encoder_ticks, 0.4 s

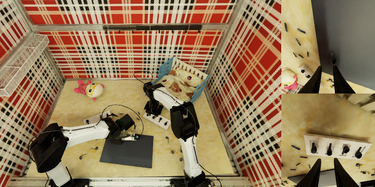R joints 24 126 105 -68 0 47, 388 -133 56, -1 0 -100, -41 -91 0, 30. L joints -51 99 62 -41 -14 48, 249 66 51, 30 0 -95, -95 13 -30, 26. Camera -118 -56 885, 64 0 -77, 0 -100 0
2316,3485,3239,1270,2045,2587,30,1471,3179,2757,1582,1894,2597,26

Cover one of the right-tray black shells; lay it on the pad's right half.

2316,3485,3239,1270,2045,2587,30,1639,3394,3100,1356,2031,2911,21
